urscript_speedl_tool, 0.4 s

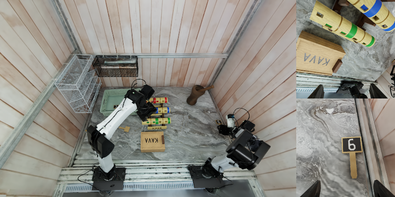R 568 845 408, 5 75 66, 100 2 -9, 72. L 14 662 399, 34 93 10, 77 -34 54, 61. Camera 904, 0 77 63, 100 0 0

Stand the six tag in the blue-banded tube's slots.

speedl(in_tool([-0.005, 0.016, -0.002, -0.02, 0.00, 0.06]), a=5) # right
rq_move(59) # right
speedl(in_tool([0.000, -0.001, 0.005, 0.00, 0.00, -0.01]), a=5) # left
rq_move(87) # left
